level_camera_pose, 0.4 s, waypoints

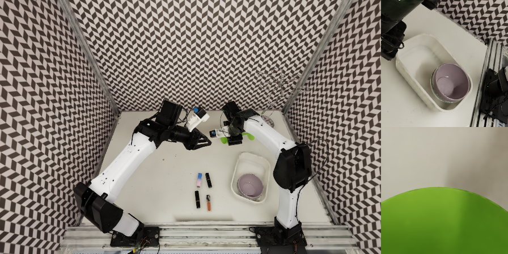R 197 737 543, 2 94 35, -14 -34 93, 79. L 52 552 380, 86 51 7, 33 -44 -84, 26. Camera 876, -1 77 63, 100 2 0
R549684386502594535486466593079 L513638345586551507533456416026

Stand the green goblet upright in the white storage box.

R563663369460581543524464590038 L513638345586550507532456416026
